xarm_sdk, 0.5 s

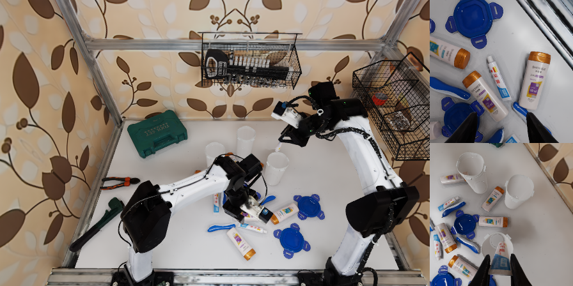R 403 -165 272, 32 49 -81, 86 -51 3, 23. L 192 -36 116, -20 -33 -93, -77 64 -6, 54. Camera -119 61 887, 63 1 -78, 0 -100 -1
right.set_servo_cartesian([402.8, -164.9, 271.5, 177.7, -35.6, 60.6])
right.set_gripper_position(204)
left.set_servo_cartesian([191.8, -35.8, 115.5, -176.2, -22.0, -131.0])
left.set_gripper_position(491)

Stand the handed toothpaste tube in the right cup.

right.set_servo_cartesian([395.4, -173.3, 261.1, 180.5, -31.7, 59.8])
right.set_gripper_position(162)
left.set_servo_cartesian([151.9, -29.0, 90.8, -176.8, -4.8, -133.5])
left.set_gripper_position(567)
